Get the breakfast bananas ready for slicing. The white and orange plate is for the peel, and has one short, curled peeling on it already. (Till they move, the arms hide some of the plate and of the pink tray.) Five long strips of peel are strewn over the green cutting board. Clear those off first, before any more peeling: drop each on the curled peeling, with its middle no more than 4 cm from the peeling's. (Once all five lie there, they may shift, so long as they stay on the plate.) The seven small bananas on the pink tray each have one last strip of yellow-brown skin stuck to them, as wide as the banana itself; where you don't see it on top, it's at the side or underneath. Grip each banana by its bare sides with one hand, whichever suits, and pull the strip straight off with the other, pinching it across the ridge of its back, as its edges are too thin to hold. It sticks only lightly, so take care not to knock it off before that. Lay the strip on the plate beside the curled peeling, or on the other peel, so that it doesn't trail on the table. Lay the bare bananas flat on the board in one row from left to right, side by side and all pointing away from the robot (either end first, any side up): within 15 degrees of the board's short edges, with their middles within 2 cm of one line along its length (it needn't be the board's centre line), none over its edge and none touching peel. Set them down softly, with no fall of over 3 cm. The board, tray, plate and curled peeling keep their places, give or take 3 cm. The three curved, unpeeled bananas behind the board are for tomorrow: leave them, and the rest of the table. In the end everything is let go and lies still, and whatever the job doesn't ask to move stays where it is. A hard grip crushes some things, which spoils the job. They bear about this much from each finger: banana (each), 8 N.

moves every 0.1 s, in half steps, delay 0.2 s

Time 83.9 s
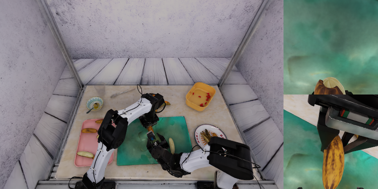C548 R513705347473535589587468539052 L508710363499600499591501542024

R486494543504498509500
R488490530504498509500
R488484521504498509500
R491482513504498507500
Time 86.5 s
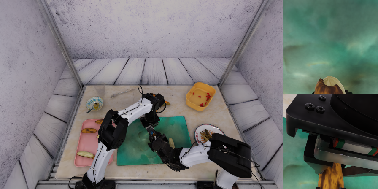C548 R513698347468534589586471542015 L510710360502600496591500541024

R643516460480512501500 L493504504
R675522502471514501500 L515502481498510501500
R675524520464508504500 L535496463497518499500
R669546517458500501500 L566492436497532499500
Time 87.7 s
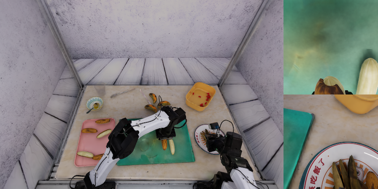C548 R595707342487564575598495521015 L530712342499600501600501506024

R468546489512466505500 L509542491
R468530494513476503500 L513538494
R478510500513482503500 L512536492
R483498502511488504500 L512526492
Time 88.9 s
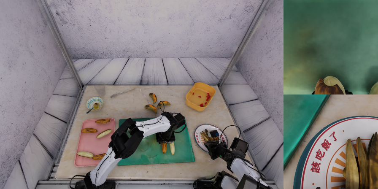C548 R592716339468563571591500541015 L531722342499600501600501504024

L501502493
L500502496
hold
hold
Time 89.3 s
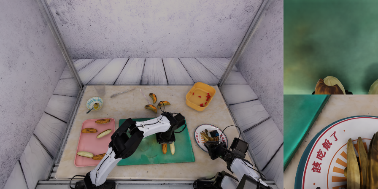C548 R592716339468563571591501541015 L531722341499600499600501504024

hold
hold
hold
R502478499 L500480500
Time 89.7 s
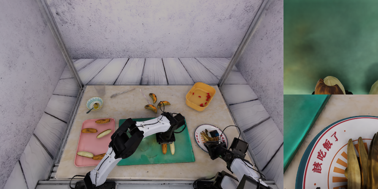C548 R591716339468563571591501541015 L531722341499600499600501504024

R503456501 L500462500
R476430523504498498500 L485432514502492499500
R452414546507498496500 L473406531502486499500
R410434558512500496500 L439418562504470498500
R394454566514512497500 L408430593504454498500
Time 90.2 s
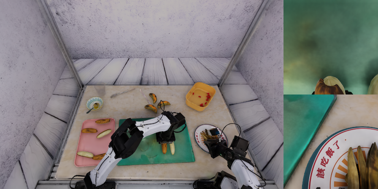C548 R586708342464560571588497547015 L530719341498600498600502505024

R384466555522520496500 L391448601505446497500
R387470547529530495500 L394460593504446498500
R392468529536536496537 L422466563504458498500
R392460525542538499537 L447466546507470496500
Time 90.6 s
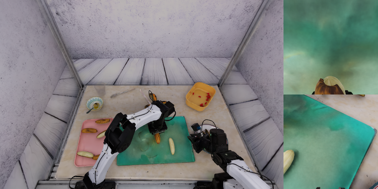C548 R559705344457559568581492558015 L515715357498600497596503529024

R392452520546540502520 L472466525507482496500
R385442521548538507500 L486464512507488496500
R381426526549536514500 L495462509509492496500
R377414527550532520500 L497462508509492496500
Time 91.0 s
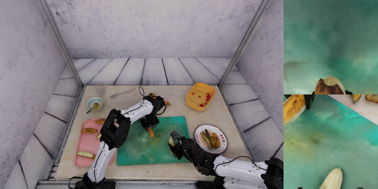C548 R536711338463557573578477558052 L509715362497600496592504538024

R405424525541530520500 L497462508509494496500
R432440520532526515500 L498460510509494496500
R470454521522524513500 L497466508507494496500
R491464522516520510500 L496478506505496497500
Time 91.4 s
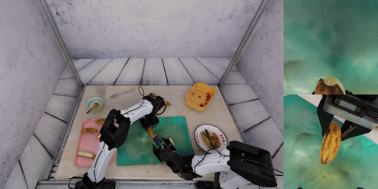C548 R517704337465542584582471549052 L509713362499600497592502539024

R502470521512516510500 L494492505
R500474518511512508500 L495500503
R499476516508510507500 L496502502
R499478516508510507500
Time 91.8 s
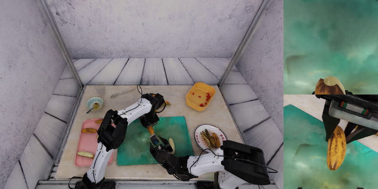C548 R516702338467538586584471545052 L509710363500600500591500541024

R498482514507508505500
R498488510504506504500
R500494504
hold
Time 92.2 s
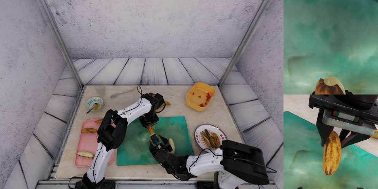C548 R515700340469534589587472541052 L508710363500600500591500541024

hold
hold
hold
R487500515491502495500
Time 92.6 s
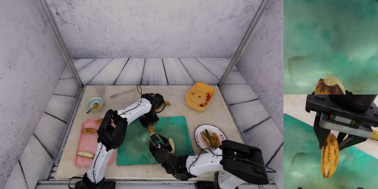C548 R516700340470534589587472540052 L508710363500600500591500541024

R478498531485504492500
R476508546485504492500
R484530548486500489500
R497552539487496487500
R497550535489494487500
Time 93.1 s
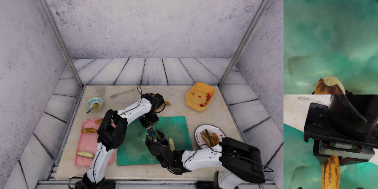C548 R511696347474536589589474537052 L508710363500600500591500541024

R493534530495492494500
R488520530496492497500
R487510518498492501500
R487504509500492500500
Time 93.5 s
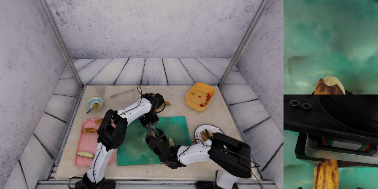C548 R512704353476541588588471537052 L508710363500600500591500541024

R488502499500492500500
R490502498499492498500
R493504499499494498500
R495504498499494498500
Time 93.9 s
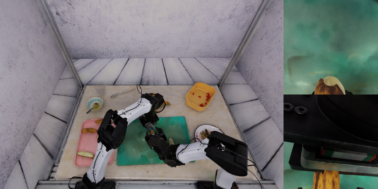C548 R512704355475541588588472538052 L508710363500600500591500541024

R497504499
R497504499
R500504500497498499462
R502504499497500499462
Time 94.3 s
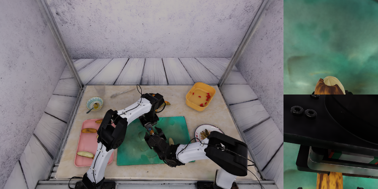C548 R511704354473541587587472540052 L508710363500600500591500541024

R504504498499500498480
R504504498
R504504500
R504502500
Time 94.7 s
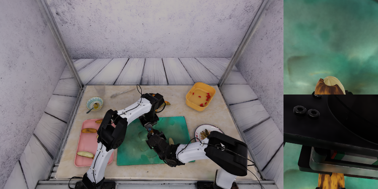C548 R511704354473541587587472541016 L509710363500600499591500541024

R504502498
R504504498
R504502500
R504502498
R504502498
R504502498
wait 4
R504488498
R504474496
R504462494
R502450495 L496500502
R499452498 L491502504
R495454503504502507500 L486502507503498505500
R492456506507504510500 L483502511504498507500
